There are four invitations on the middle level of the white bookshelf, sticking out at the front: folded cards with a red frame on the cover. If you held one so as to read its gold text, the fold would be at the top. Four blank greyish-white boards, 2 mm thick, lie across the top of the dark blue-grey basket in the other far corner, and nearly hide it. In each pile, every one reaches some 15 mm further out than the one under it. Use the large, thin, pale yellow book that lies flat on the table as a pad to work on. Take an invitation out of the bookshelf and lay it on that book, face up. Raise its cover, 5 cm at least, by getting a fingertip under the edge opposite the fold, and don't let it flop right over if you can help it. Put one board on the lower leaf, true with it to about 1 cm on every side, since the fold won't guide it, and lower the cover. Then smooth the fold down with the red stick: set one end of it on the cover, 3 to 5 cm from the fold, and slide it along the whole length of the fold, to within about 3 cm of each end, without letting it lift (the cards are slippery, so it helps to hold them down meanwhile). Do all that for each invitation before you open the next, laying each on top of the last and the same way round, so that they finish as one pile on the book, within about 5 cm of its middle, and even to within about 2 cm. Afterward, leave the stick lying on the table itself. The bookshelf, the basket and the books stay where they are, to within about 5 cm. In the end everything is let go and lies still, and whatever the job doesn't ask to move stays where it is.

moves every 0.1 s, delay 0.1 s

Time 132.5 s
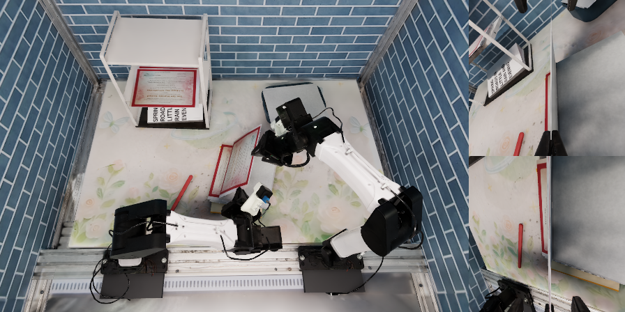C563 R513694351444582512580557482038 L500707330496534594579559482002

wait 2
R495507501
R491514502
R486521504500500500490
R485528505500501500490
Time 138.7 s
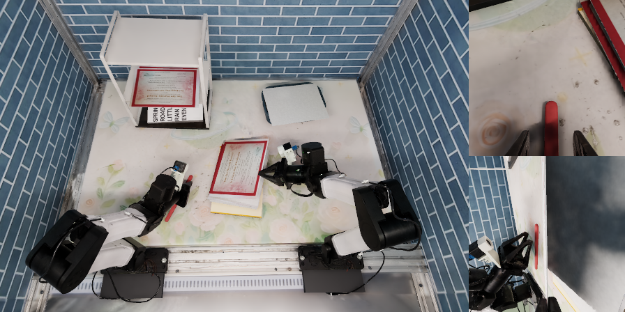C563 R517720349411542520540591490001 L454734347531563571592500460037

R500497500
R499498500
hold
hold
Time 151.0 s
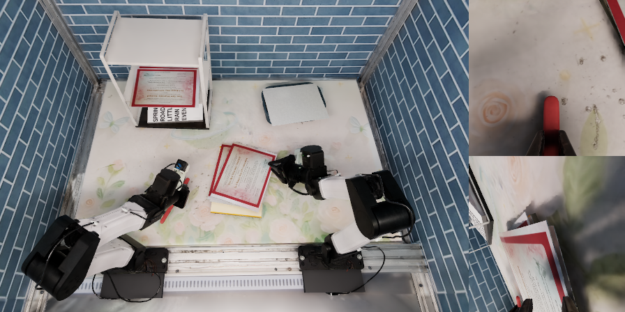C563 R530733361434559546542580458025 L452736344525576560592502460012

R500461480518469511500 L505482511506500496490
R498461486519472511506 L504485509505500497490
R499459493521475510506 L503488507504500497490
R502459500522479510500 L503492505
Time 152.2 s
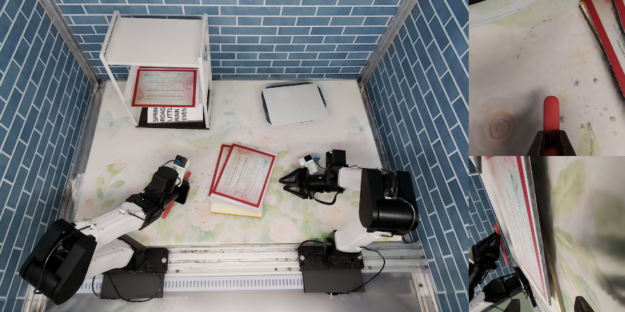C563 R538732343414549514545586476043 L454731347528571565592500460012

R499477521518496506500
R498476522518497506500
R497475523518497506500
R497476523517498506500
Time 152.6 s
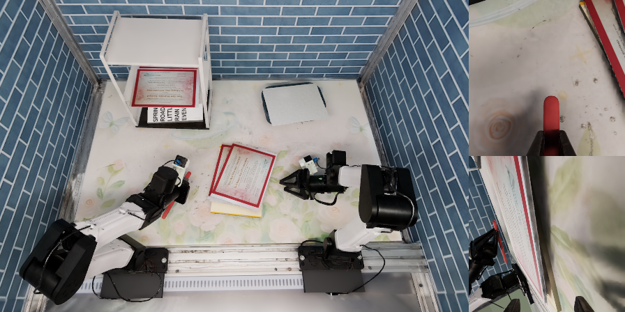C563 R538732343414549513545586478043 L454731347528571565592500460012

R498476523517498505500
R498476523517498505500
R498478521516498505500
R499482516513499504500
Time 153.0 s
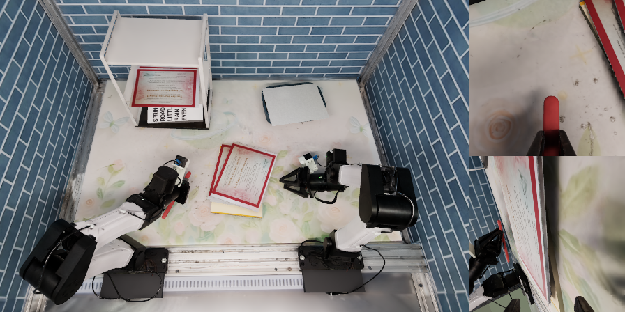C563 R537729346412545515543589484043 L454731347528571565592500460012

R499488510509499502500
R500493505505499501500
R500497503
hold
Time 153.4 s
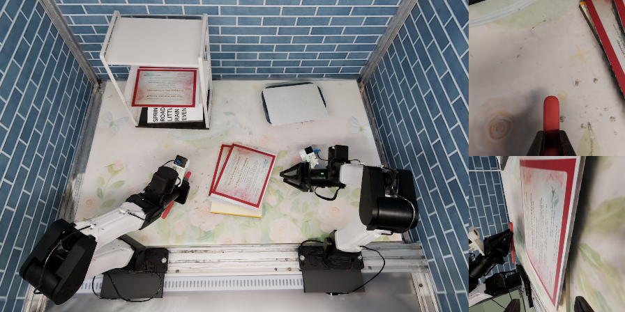C563 R537726348411541517541591492043 L454731347528571565592500460012

hold
R500502498
R500502499
R500502498
R500502499
R500502499
R500502499
R500502499
R500502499
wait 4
R500501500502499496500 L499507500501500500490
R500501501505498494500 L499514500503500499490
R501500503510496489500 L499521499505500498490
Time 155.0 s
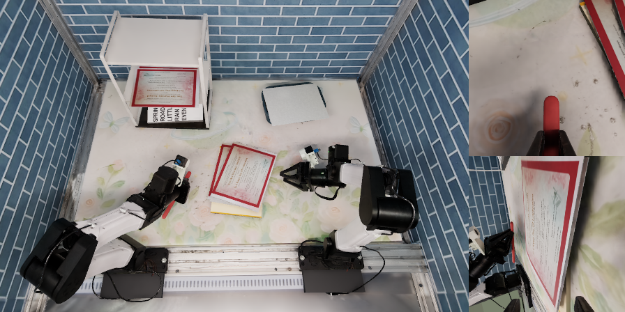C563 R537727348411543517542590492043 L454732348529570566592500460012

R501498505515493486500 L498524497505500498490
R500497506519490483506 L500516501507500497490
R501497507520489482506 L502505505508500496490
R501499507520488481506 L502500504507500497490
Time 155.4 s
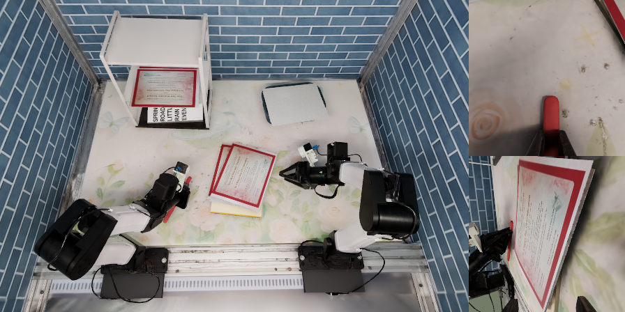C563 R537726350416551518553584507048 L454740347530568567592500460012

R502499506520487480500 L500499501504500499490
R502499507519486480500 L498499499502500500523
R502499507519486480500 L497501497501500500523
R503499507518485480505 L497502496501500501518
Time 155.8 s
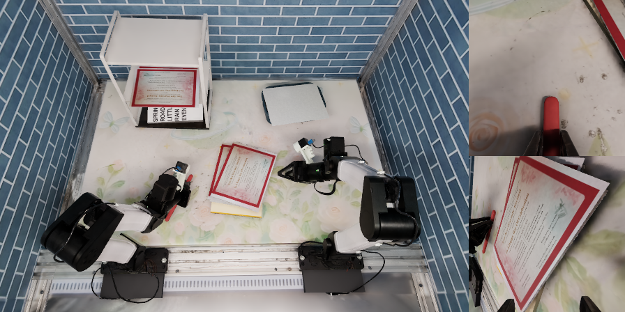C563 R537726351424562517564571528051 L454739348531565569592499460033

R503500506518484480505 L497503496
R503500506517483480506 L497497496
R503500506517483480500 L498490498
R503501506516482480506 L498481498502500500500
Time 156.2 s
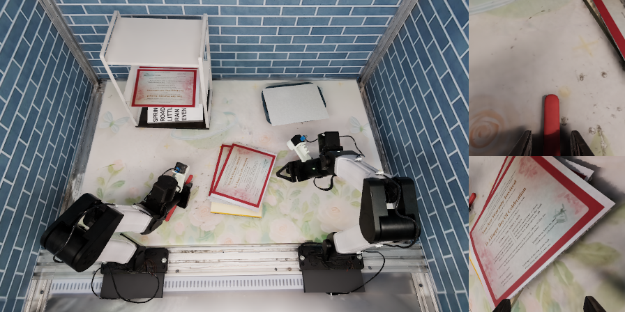C563 R537727353433573516569553548059 L454738348531564570592499460033

R504502507515482480500 L498478498
R504502508514481480506 L495482503500495497500
R504504507513480481500 L492486508499490493500
R504507506511480481507 L489489512499485489505
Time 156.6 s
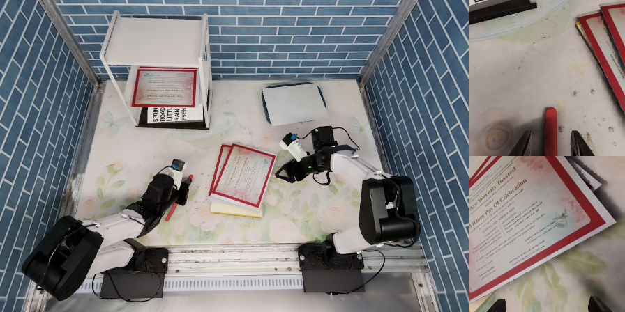C563 R537727355444581516566533567067 L454730348533559574592497461033

R504511504510479480505 L487486516500482485505
R504511505509479480506 L487479520503481482505
R504510506508478481500 L488473523505480480500
R505509506507478481507 L489470524507481478500
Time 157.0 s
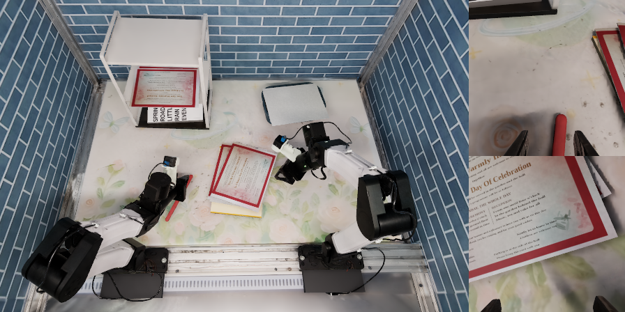C563 R538729356455589513555516582075 L450728352528556578596483477039

R505509506507478482505 L489468525508481478500
R503513504505480484505 L489467526509481477505
R502517504504483486500 L489468526509481477505
R498521504502488490500 L488468526509482477505
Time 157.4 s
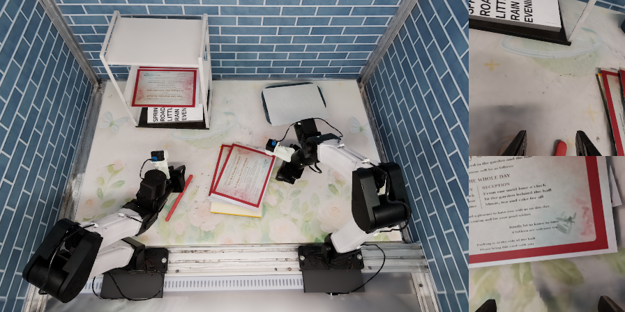C563 R538733358466594510540504592081 L448722357524545586593465492044

R494522505502493493500 L487468526509482477500
R490515508503496496500 L487467526510482476500
R487508510503498498500 L487467526511483476500
R486503512503498499500 L486467525511484476505
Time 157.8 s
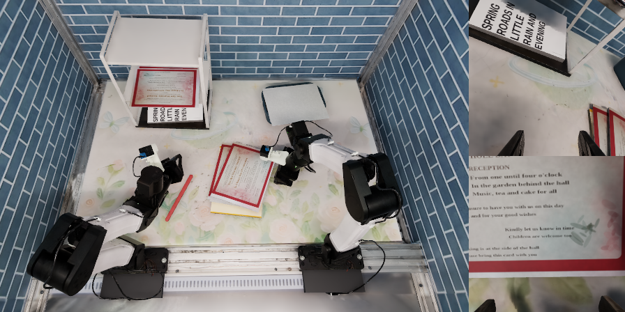C563 R536738358470595507533503594081 L444716363519535592584446503046

R486501514502497499500 L485466525512484476505
R487500515502496499500 L486465525512485475505
R488501513501495499500 L486466525513486475500
R488501511501493499500 L486467526512486475500
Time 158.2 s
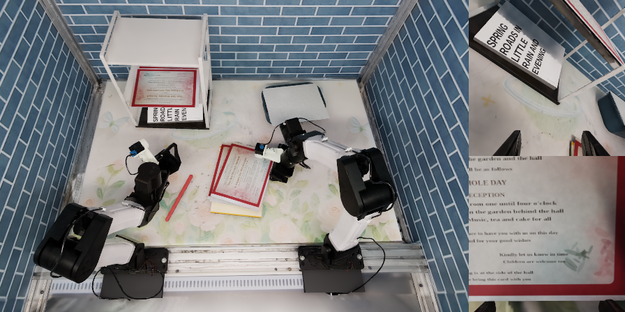C563 R532738362470595509530501595081 L441709370512523597569428509052

R488502510500492499500 L487468526512487474500
R488502509500492499500 L489469527512489473500
R487502508500492499500 L489472527511490473500
R490502503499494499500 L491476527509492472500
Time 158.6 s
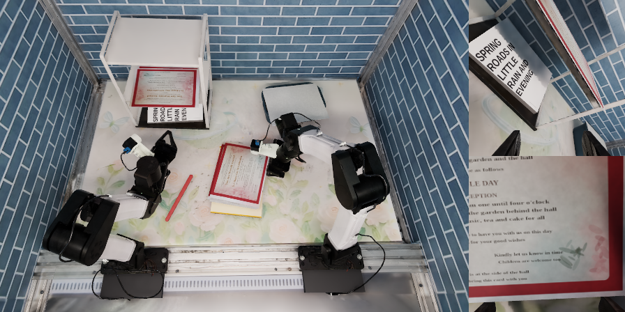C563 R529738366470595508525500597081 L439703376506513599552415508052

R493502500499495499500 L493478528508494472500
R497502498499497499500 L495482529507496472500
R497502497 L496486529505497472500
R497502498 L498490530504499476500
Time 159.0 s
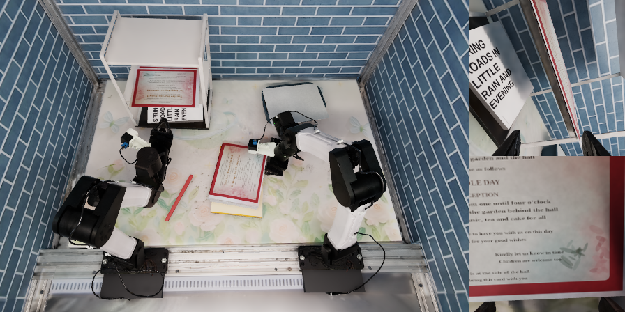C563 R528738367470595507521500598081 L437698385502506600528404505052

R497502498 L499491529503500481500
R498502499 L500494526502500485500
L501496520501501489500
L501498517501501492495
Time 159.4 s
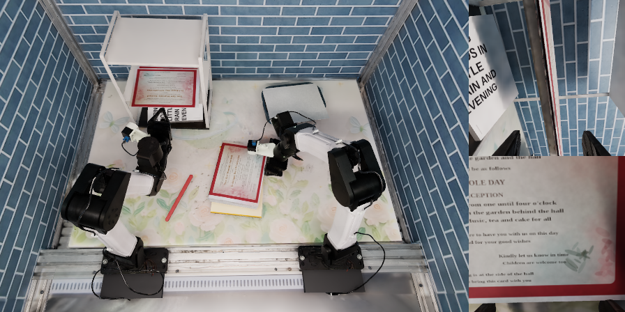C563 R527738366470595506520500598081 L437696393500502600508400502052

L500500515500501495495
L500501514500501496500
L500500513500501497500
L500501513500501497500
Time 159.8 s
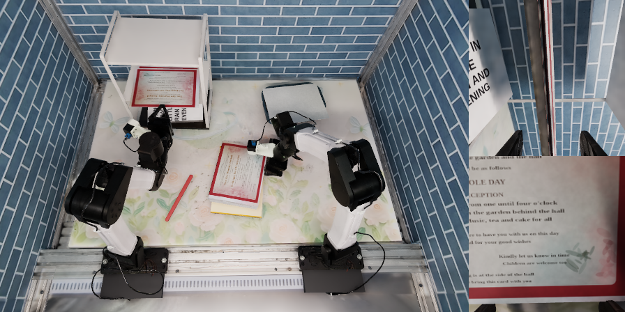C563 R527738366470595506520500598081 L437696396500502600504400502048

L500501514
L500501513499501498500
L499501510
L499502506
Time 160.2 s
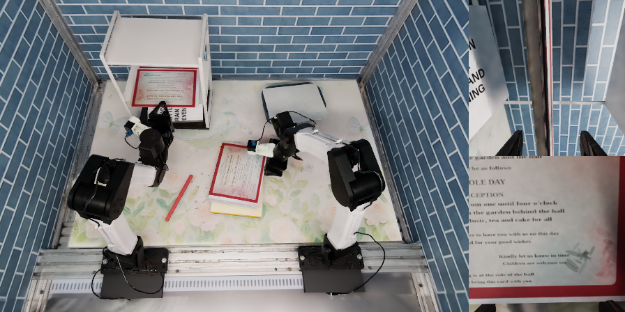C563 R527738366470595506520500598081 L437695399500500600501400500048

L499505505
L500505504
L500505504
L500505504
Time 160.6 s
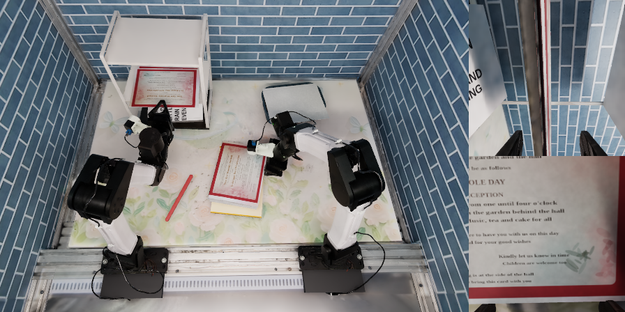C563 R527738366470595506520500598081 L437695400501501600501400501048

L500504503
L500502501
hold
hold
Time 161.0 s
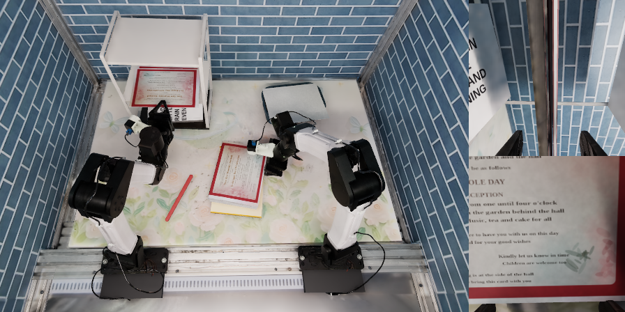C563 R527738366470595506520500598081 L437697401501503600501400503048

hold
L499498500
L500498500
L500498500
L500498500
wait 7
R512496497500500500496 L500499500501500500460
R524491495 L500499500501500500460
R526487491498506504492 L500499500501500500474
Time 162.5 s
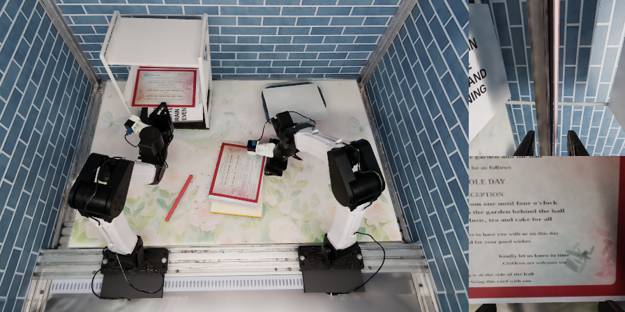C563 R528738366471595506519500598078 L437696401501503600501400503006

R525483488497512508494 L500499500501500500494
R514481485496516513493 L499498493
R504482485495519516500 L499497485499500500500
R499484486493522517494 L499493473
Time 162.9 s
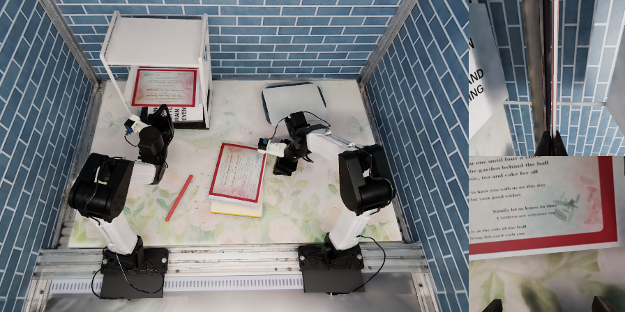C563 R535735363466594506531505595069 L436696400501502600501400502002

R498485489492524518500 L498489463498500500499
R498485492493523518495 L498486458
R498485493493522518500 L499487455498500500499
R497486494494518516500 L499494461497499500499
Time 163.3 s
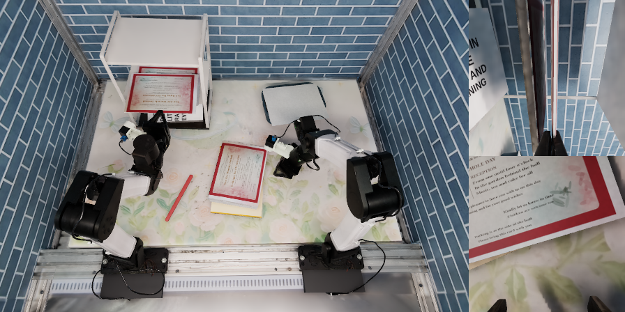C563 R536734360456589507549518585063 L436690388502501600501400501002

R496486494495516515500 L498499460496499501499
R496486494495515515500 L497503459495499501499
R497486494494515515500 L496505454494499501499
R498487496496512512500 L497505467495499501499
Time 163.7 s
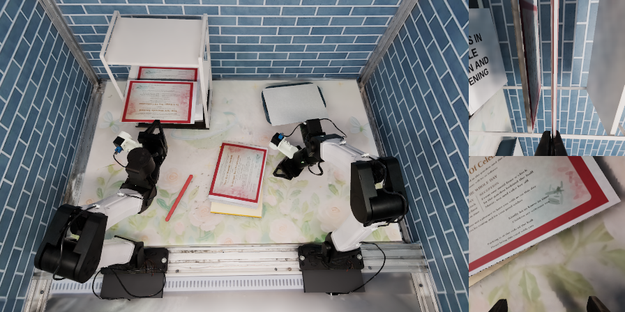C563 R536732359448585508559529576063 L435686375503501600501400501002

R498488496496512512493 L498509467494501502499
R498488495495512512493 L499516464492503502499
R499488494494514514500 L500517455492505503499
R499488496496511512500 L501514466493504502499
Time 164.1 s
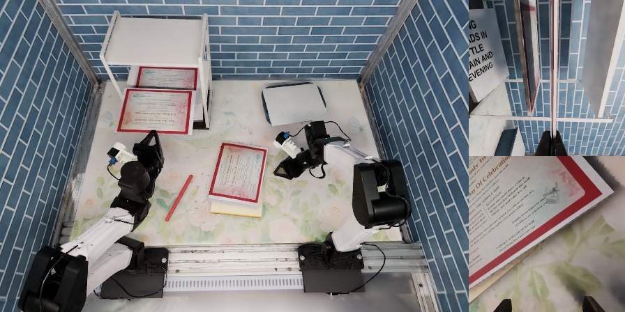C563 R536731358443582509563536568056 L435684365504502600501400502002

R498488494494512513500 L506519467491509503499
R498487494493514515500 L511525465489515505499
R498488494494513514500 L512529469488515505499
R499488493492514516495 L517525472489519505499
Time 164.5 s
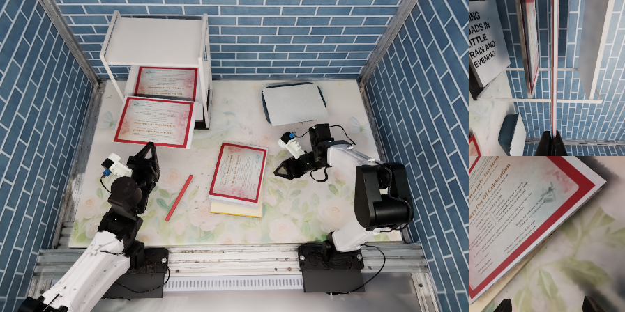C563 R536730356436576511567548556056 L435681352514500599500400500002

R498488494491515517495 L522528477487523507499
R499488493489517519500 L525528479487527508499
R498488492487518520500 L528520479491530506499
R498488492487517521500 L532513482493532505499
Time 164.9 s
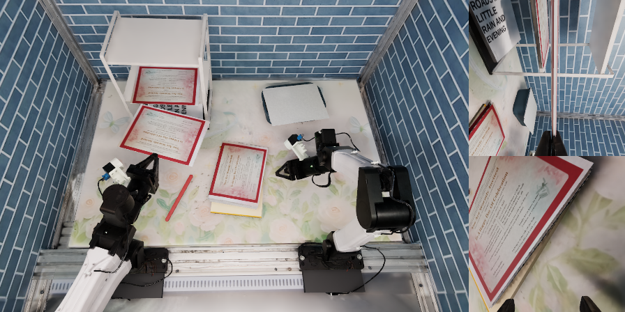C563 R537730354430570512568561541052 L439687348530510595505401509002

R498487493486517522500 L535507483496533504499
R498487493486516522494 L537503486497534503499
R498487492486515522494 L537502488499534503499
R498488492485514521500 L536500491501534502499
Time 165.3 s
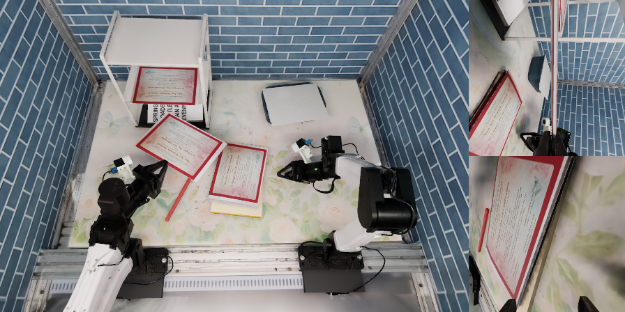C563 R537729351420559514560578516046 L447694345557522579513403518002

R498489492485513521500 L535496493504533502499
R499489493486512519500 L534493497507533501499
R499491493487510518500 L533492500509532501499
R499493495491507514500 L533494503509532500499
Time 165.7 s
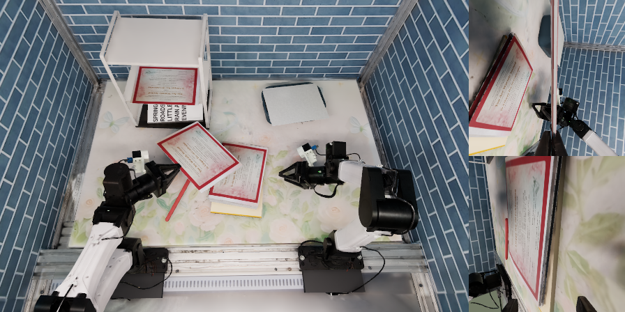C563 R537728349415550516550586499046 L455698345575527561519404520002

R498494496495504510500 L533496504510532499499
R498494497498502507500 L535499505510532499499
R499495497499501506500 L536501505510532498499
R499496496499501505500 L538505507509532497499
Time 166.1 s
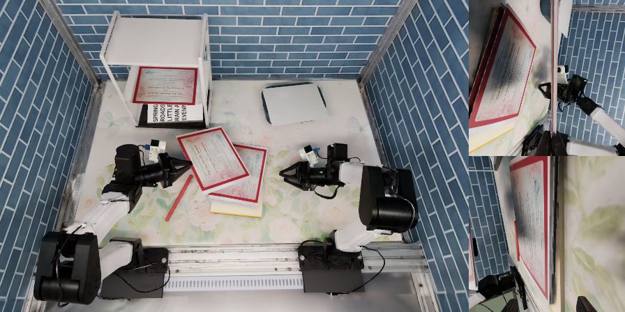C563 R537727349413546517545589492046 L464702349588529538524404516002

R500496496499501504500 L537511507508532496499
R500497497500501503500 L527507501507524496499
R500497498 L525510498505522496499
R500497500 L527513498503523496499
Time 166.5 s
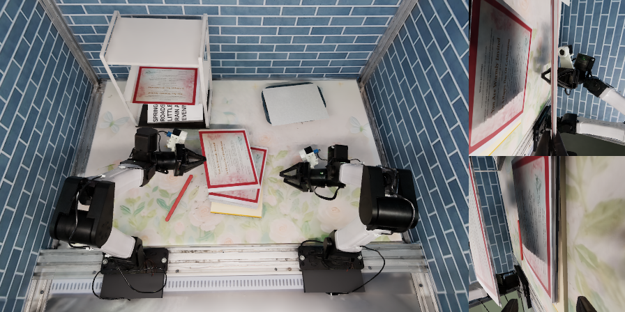C563 R537727348411543517542590490046 L474707355595526514526403505002

R500497501 L526515499501521496499
R500497501 L524519496499519496499
R500498501 L520517491498517496499
L520515493498516495499
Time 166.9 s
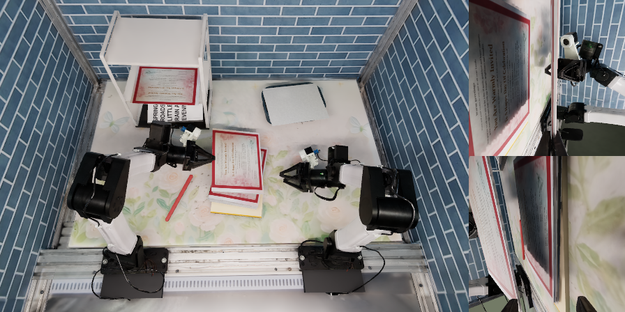C563 R537727348411542518541591491046 L480713359597525500525403499002

L517512492498514496499
L513509490497512496499
L511507489496510496499
L510506489496509496499
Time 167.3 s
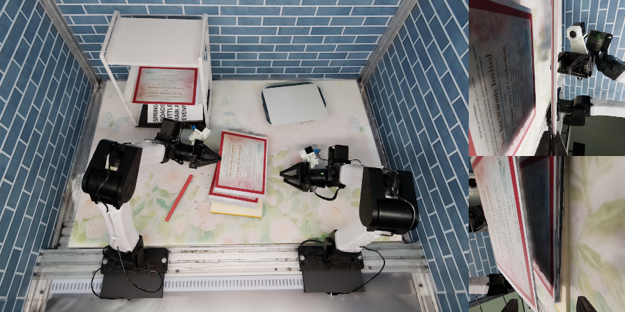C563 R537726348411542518541591491046 L485718361596524490524403495002

L509506489495509496499
L509505489495508496499
L509505490495508496499
L508505488495508496499
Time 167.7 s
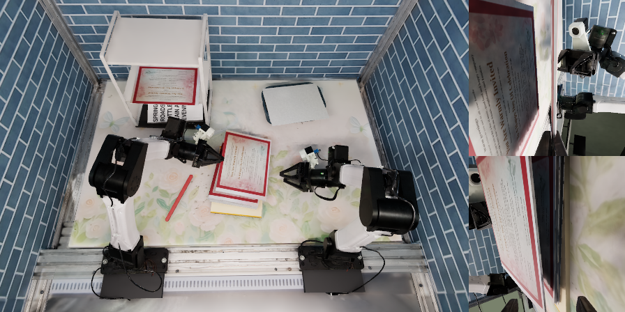C563 R537726348411542518541591491046 L487720361596524486523403494002

L507503489495507496499
L505501488495505496499
L504499487494504496499
L503498487494504497499
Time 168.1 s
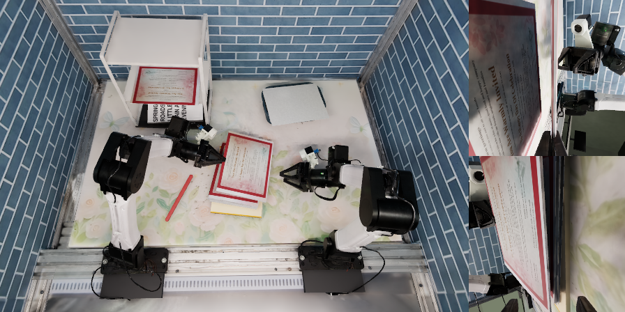C563 R537726348411542518541591491046 L488721362596523483523403493002

L503499487494504497499
L503499487494504497499
L503499489495503497499
L501501492496502498499
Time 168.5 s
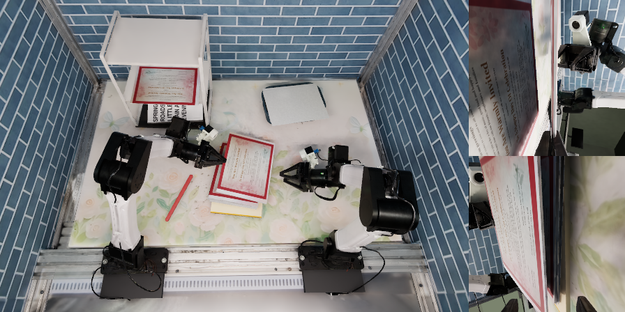C563 R537726348411542518541591491046 L489721360596521481521402495002

L499501495497501499499
L499502497
L499502498
L499502499
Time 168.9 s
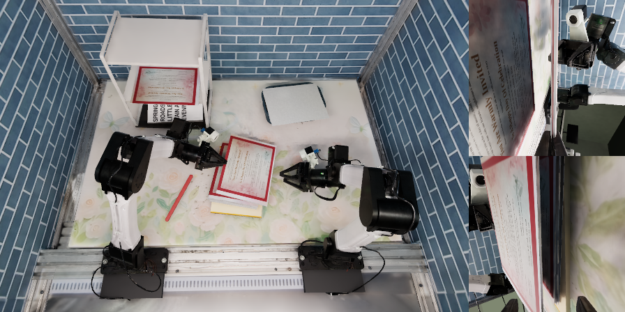C563 R537726348411542518541591491046 L489721358596519479519402498002

hold
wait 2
R493505502500500501504
R486509503
R477511506500500502505
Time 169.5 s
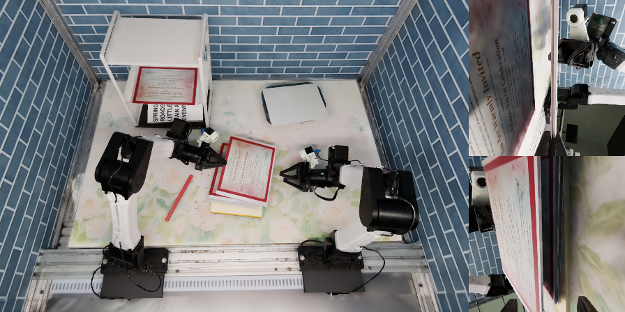C563 R536727348411541518541591491049 L489721358596519479519402498002

R470511509
R468510513500501502500 L503506500501500502499
R469507516501502502500 L506511499501499504499
R480504516502503502500 L506510499501499504514
